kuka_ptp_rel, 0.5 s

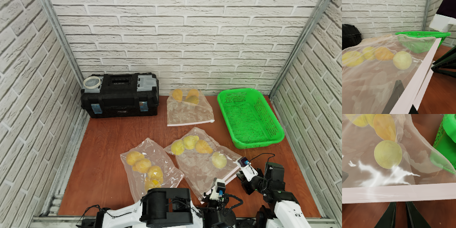R joints -7 40 8 -17 -25 -36, 213 -262 41, 63 34 -69, 57 -82 12, 17. L joints -88 138 66 51 -76 -18, 181 -144 44, 98 -18 -9, -18 -98 -4, 0. Camera -126 51 887, 63 0 -77, 1 -100 0

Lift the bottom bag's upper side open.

R: PTP_REL {A1 -19.88, A2 3.16, A3 10.29, A4 -17.97, A5 -10.60, A6 -15.20}
R: GRIP(40.6)
L: PTP_REL {A1 1.51, A2 -4.50, A3 -1.21, A4 6.55, A5 0.23, A6 10.01}
